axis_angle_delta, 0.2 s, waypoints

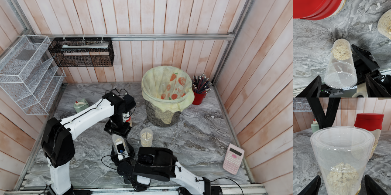R 240 81 48, 93 34 -11, 35 -94 1, 76. L 257 78 132, -12 5 -99, -38 -93 0, 73. Camera -121 -57 885, 64 -1 -77, -3 -100 -1

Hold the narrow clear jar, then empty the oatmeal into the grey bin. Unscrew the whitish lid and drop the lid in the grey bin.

right position: 0.8 0.3 -0.3; rotation: -1.00 0.02 -0.07 0.5; gripper: 7.0
left position: -0.2 0.5 -1.4; rotation: 0.46 0.79 -0.40 1.3; gripper: 7.0
